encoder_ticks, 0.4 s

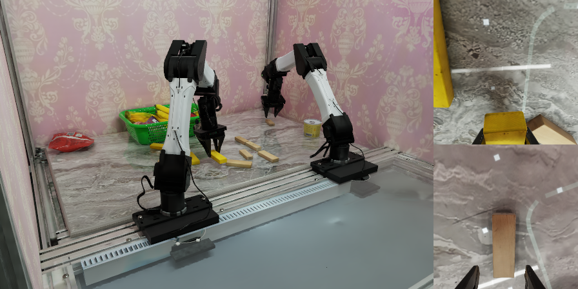R joints -12 134 113 -52 2 9, 507 -419 51, 25 -10 -96, -36 -93 1, 43. L joints -42 117 84 -60 8 -41, 253 41 43, -13 -7 -99, -1 -100 8, 29. Camera -706 584 492, 81 -47 -36, -50 -86 -1
1913,3576,3329,1458,2073,2146,43,1571,3374,3004,1365,2142,1580,29

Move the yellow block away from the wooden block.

1908,3622,3312,1522,2067,2142,44,1568,3407,2975,1417,2142,1577,17
